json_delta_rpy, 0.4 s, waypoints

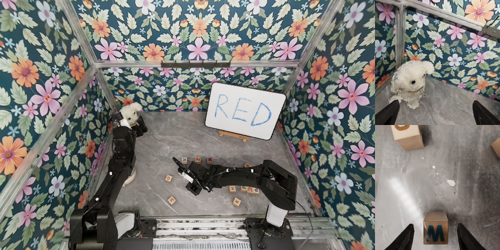R 193 39 38, 20 33 -92, 84 -54 -1, 54. L 406 330 300, 98 14 -13, 17 -94 28, 93. Camera -122 63 907, 64 0 -77, -1 -100 0

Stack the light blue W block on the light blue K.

{"right": {"position": {"x": 0.5, "y": 0.1, "z": -10.8}, "rotation": {"roll": -0.9, "pitch": 0.5, "yaw": 0.2}, "grip": 0.49}, "left": {"position": {"x": 0.0, "y": 0.1, "z": 0.2}}}
